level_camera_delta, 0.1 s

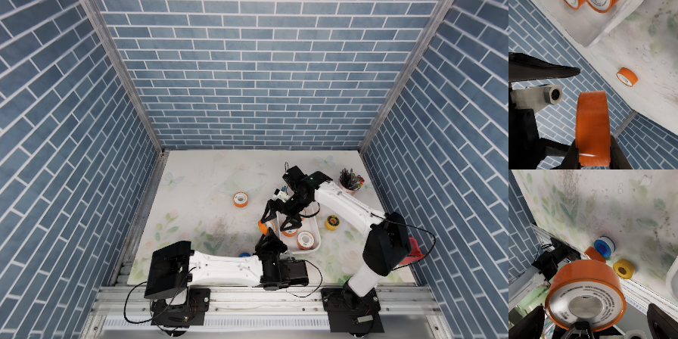R 76 729 331, -63 71 -31, 76 65 -4, 93. L 55 729 298, -1 39 92, -65 70 -30, 26. Camera 901, 1 78 63, 100 -1 0

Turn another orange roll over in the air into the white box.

R489502499502500503501 L500500500500500500474
